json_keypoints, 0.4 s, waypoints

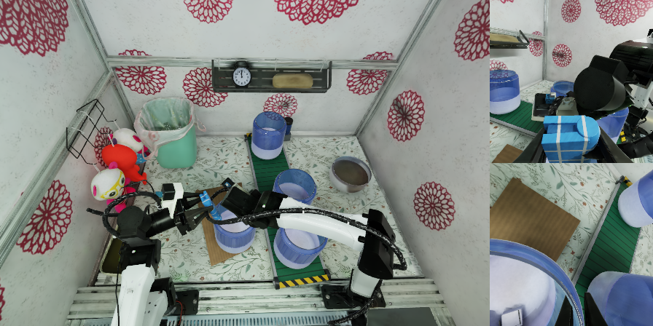R 276 38 185, 67 6 -74, 54 -72 43, 9. L 202 165 314, 39 -92 6, -92 -38 12, 45. Camera -113 80 888, 62 -4 -78, -4 -100 2
{"right": {"points": [196.5, 30.6, 273.9, 268.4, 48.4, 178.4, 284.4, 27.1, 191.0]}, "left": {"points": [155.2, 275.3, 307.3, 172.2, 152.7, 318.2, 231.4, 177.3, 310.3]}}

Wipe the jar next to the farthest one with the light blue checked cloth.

{"right": {"points": [197.8, 31.9, 268.4, 271.0, 46.1, 173.8, 281.8, 31.5, 182.1]}, "left": {"points": [153.1, 275.1, 310.3, 188.2, 160.2, 318.5, 206.7, 167.4, 316.6]}}
